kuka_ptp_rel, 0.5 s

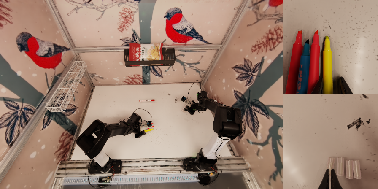R joints -11 106 66 -29 -26 -59, 401 -305 47, 37 37 -85, 78 -62 6, 4. L joints -38 93 36 -3 21 32, 226 50 14, 14 -56 -82, -97 -24 0, 25. Camera -116 63 881, 64 0 -77, -2 -100 -1

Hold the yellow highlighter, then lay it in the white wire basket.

R: PTP_REL {A1 1.95, A2 -1.35, A3 -3.60, A4 6.45, A5 3.10, A6 11.88}
R: GRIP(27.3)
L: PTP_REL {A1 -0.13, A2 -0.25, A3 -0.14, A4 0.42, A5 -0.39, A6 0.10}
L: GRIP(4.1)
